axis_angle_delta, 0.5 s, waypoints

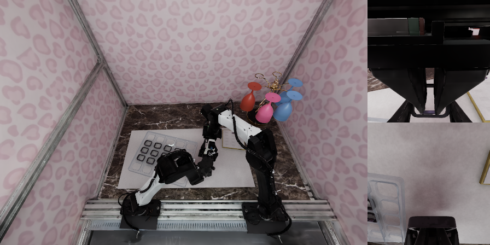R 348 -56 101, -4 11 -99, -13 -99 -10, 12. L 340 -54 95, 99 -14 -2, -14 -98 -11, 47. Camera -117 36 887, 60 6 -79, 4 -100 -5

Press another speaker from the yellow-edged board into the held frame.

right position: 0.2 -0.1 -1.2; rotation: -0.71 0.71 0.00 2.0; gripper: 0.0
left position: 0.0 0.0 0.0; rotation: 0.95 0.29 -0.12 0.9; gripper: 0.4
